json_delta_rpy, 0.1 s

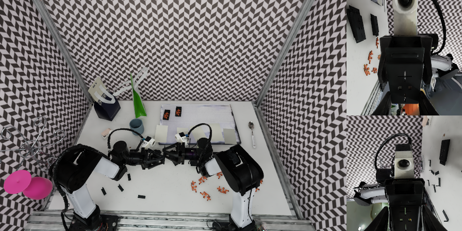R 282 11 142, 0 100 -1, -2 -1 -100, 43. L 247 29 142, 1 -100 -1, 2 -1 100, 38. Camera -102 -61 881, 64 5 -77, 6 -100 -2

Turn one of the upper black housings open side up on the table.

{"right": {"position": {"x": 0.2, "y": 0.0, "z": -0.4}, "grip": 0.40}, "left": {"grip": 0.37}}
